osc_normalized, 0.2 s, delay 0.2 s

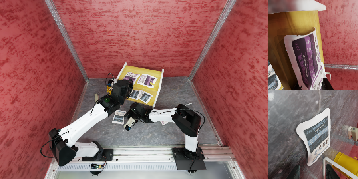R 255 113 57, 27 66 -70, 27 65 71, 34. L 351 77 355, 92 -28 -28, 22 -23 95, 25. Camera -128 53 863, 64 0 -77, -1 -100 -1

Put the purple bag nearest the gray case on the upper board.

[0.019, 0.035, -0.041, 0.004, -0.005, 0.000, 0.21, -0.074, 0.053, -0.030, 0.085, 0.025, 0.017, 0.42]
